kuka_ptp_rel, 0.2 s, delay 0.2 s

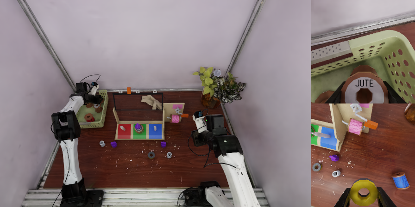R joints 5 53 59 -59 -7 -8, 239 -265 227, 56 15 -81, 25 -97 -1, 39. L joints 10 145 123 -29 16 18, 632 365 57, 64 -17 -75, -25 -97 1, 53. Camera -112 -68 900, 63 0 -77, -1 -100 -1

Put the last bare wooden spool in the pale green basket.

R: PTP_REL {A1 1.30, A2 2.48, A3 1.98, A4 -0.22, A5 -3.93, A6 3.41}
R: GRIP(0.0)
L: PTP_REL {A1 0.01, A2 0.16, A3 -0.43, A4 0.56, A5 0.01, A6 0.00}
L: GRIP(12.9)
